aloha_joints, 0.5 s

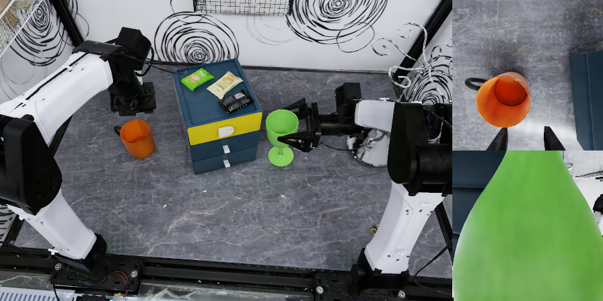R joints 2 115 70 -29 -84 104, 366 -120 156, -1 99 -10, -100 -1 -3, 81. L joints -13 97 85 -61 -8 -23, 374 250 173, 31 8 -95, 21 -98 -1, 35. Camera -117 -7 763, 54 4 -84, 7 -100 0
[-0.221, 1.698, 1.479, -1.058, -0.145, -0.403, 0.38, 0.036, 2.012, 1.226, -0.509, -1.469, 1.817, 0.88]

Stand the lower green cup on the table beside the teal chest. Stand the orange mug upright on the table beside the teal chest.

[-0.221, 1.698, 1.479, -1.057, -0.145, -0.403, 0.38, 0.027, 2.082, 1.251, -0.494, -1.518, 1.834, 0.76]
